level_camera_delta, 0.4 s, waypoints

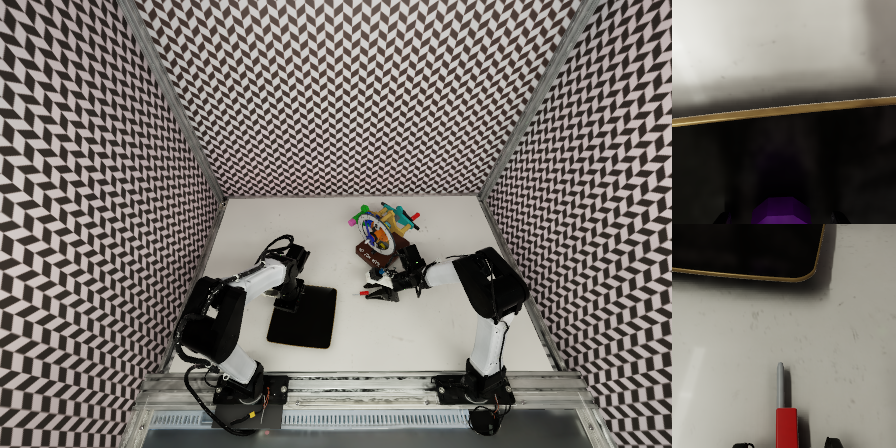R 94 864 402, -86 50 -6, -8 0 100, 32. L -155 860 360, 0 100 1, 25 -1 97, 44. Camera 881, -1 78 63, 100 2 0

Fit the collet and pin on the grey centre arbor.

R500502500499500500495 L500500500500500500496
